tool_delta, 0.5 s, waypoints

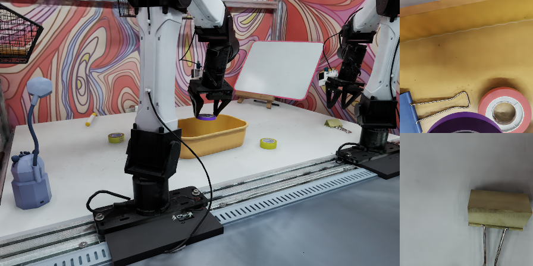R 463 237 985, -15 99 6, 94 12 33, 57. L 17 216 811, -15 95 27, 92 3 39, 52. Camera 320, 0 32 95, 100 0 0

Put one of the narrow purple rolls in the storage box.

R500500500500500500499 L519509505495500507490
